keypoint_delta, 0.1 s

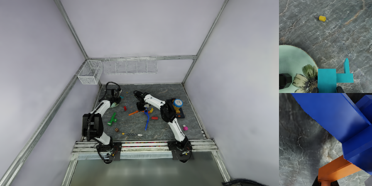R -14 849 435, -25 96 -10, 41 1 -91, 12. L -226 761 537, 21 74 64, 91 9 -40, 19. Camera 889, -1 78 62, 100 1 0

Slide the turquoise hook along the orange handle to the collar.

R499498501504500488495500510 L485495455505505486543509477
